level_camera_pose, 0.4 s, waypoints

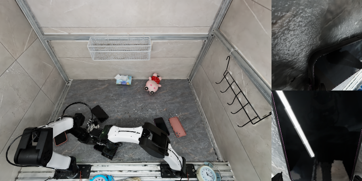R -138 862 228, -1 100 -5, 39 5 92, 80. L -270 867 272, 52 83 -21, 77 -56 -30, 12. Camera 888, 0 77 64, 100 0 0
R466716307499600495539505592080 L432717318552583479577444470012

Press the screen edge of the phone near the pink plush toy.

L432717319550584479578446470013
